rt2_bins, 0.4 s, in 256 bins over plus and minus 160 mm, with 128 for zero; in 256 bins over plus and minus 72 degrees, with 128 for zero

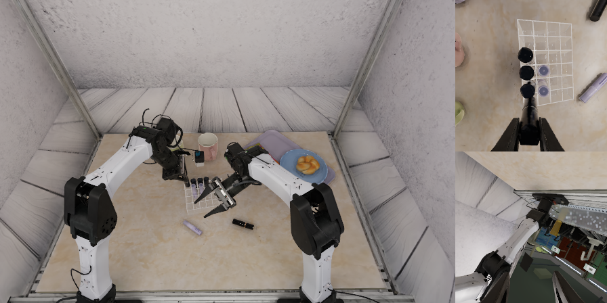R 237 16 211, -46 81 -36, -69 -58 -43, 45. L 400 100 147, 10 -35 -93, -99 -11 -6, 19. Camera -129 -57 884, 66 0 -75, 0 -100 0

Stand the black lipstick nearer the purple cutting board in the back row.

0 128 128 128 128 128 128 130 129 128 121 128 130 128 238
